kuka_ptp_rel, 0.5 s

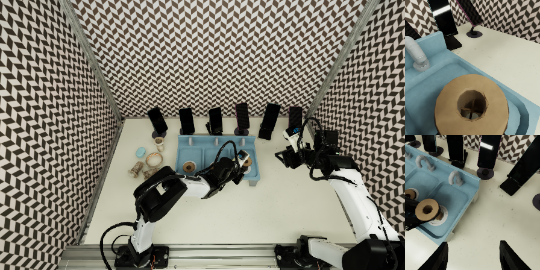R joints -4 68 60 -39 -25 -24, 334 -254 225, 65 38 -66, 50 -87 -2, 55. L joints -51 113 58 34 0 1, 342 -111 108, 59 -72 -37, -77 -63 0, 27. Camera -117 67 892, 63 1 -78, 0 -100 -1

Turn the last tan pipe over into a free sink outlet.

R: PTP_REL {A1 0.00, A2 0.00, A3 -0.02, A4 0.24, A5 0.00, A6 0.00}
R: GRIP(55.7)
L: PTP_REL {A1 -0.01, A2 -0.01, A3 -0.07, A4 0.07, A5 -0.01, A6 0.00}
L: GRIP(10.3)
